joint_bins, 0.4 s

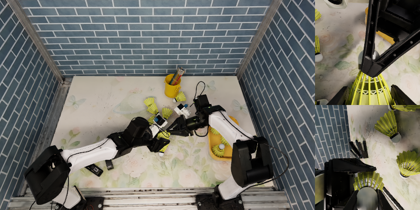R joints 12 93 64 -47 -60 16, 279 -98 160, -7 87 -49, 2 -49 -87, 25. L joints -50 92 53 3 15 -6, 257 -64 138, 31 -77 -56, -83 -50 24, 61. Camera -107 -22 926, 57 -2 -82, -2 -100 1

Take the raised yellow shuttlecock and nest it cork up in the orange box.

128 128 128 129 128 128 49 129 129 130 126 129 129 245
